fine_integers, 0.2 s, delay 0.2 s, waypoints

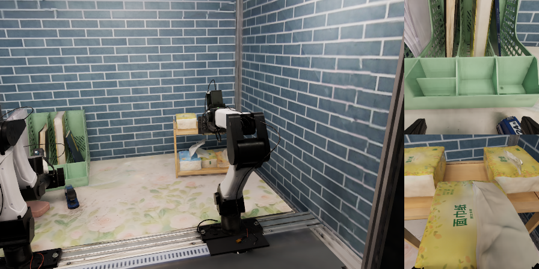R 333 -338 258, 90 -16 -41, -18 -98 0, 77. L 367 314 105, 97 7 -22, 8 -100 1, 93. Camera -765 -41 581, 93 -21 -30, -23 -97 -1
33251,-33769,25780,25472,-2239,16521,7673,36684,31413,10501,-24191,-1007,-19384,9280

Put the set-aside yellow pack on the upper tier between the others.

40134,-34366,26555,25300,-1590,17466,5450,36688,31403,10506,-24197,-1002,-19391,9280
